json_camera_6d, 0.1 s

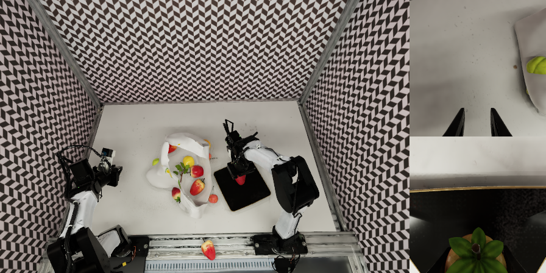R 153 169 995, 3 56 83, 93 -32 19, 51. L -372 134 947, 19 -25 95, 97 19 -14, 29. Camera 978, -2 -54 -84
{"right": {"position": [0.153, 0.169, 0.995], "rotation": [-0.372, -0.761, 0.531, 0.928, -0.322, 0.188], "gripper": 0.051}, "left": {"position": [-0.372, 0.134, 0.947], "rotation": [0.148, -0.948, -0.282, 0.971, 0.193, -0.140], "gripper": 0.029}}

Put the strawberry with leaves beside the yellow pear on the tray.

{"right": {"position": [0.146, 0.163, 1.000], "rotation": [-0.388, -0.778, 0.495, 0.922, -0.333, 0.199], "gripper": 0.010}, "left": {"position": [-0.372, 0.134, 0.947], "rotation": [0.148, -0.948, -0.282, 0.971, 0.193, -0.140], "gripper": 0.028}}
